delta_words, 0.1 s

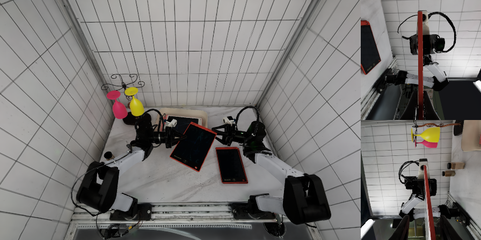R 158 606 416, -98 1 21, 0 100 -4, 40. L 12 612 390, 100 1 -2, 1 -100 0, 5. Camera 892, -1 77 63, 100 1 0

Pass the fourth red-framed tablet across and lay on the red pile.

R right 9 down 3 away 10 tipaway 1 cw 3 open 1 L left 1 up 1 away 1 tipaway 0 close 5
